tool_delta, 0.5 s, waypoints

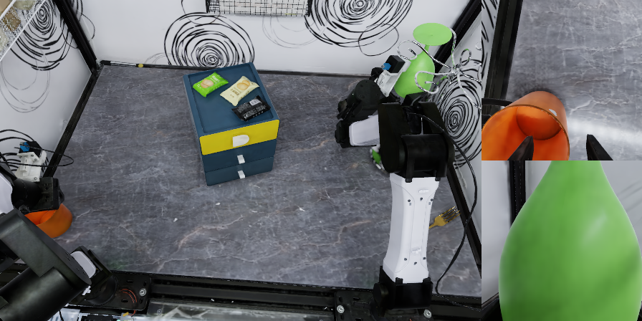R 437 574 609, 91 -12 39, 39 -7 -92, 92. L -440 656 320, -6 93 35, 99 1 15, 47. Camera 763, 0 84 55, 100 0 0

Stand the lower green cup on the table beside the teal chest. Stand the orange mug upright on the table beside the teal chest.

R498502508498501501501 L491498531501500501499
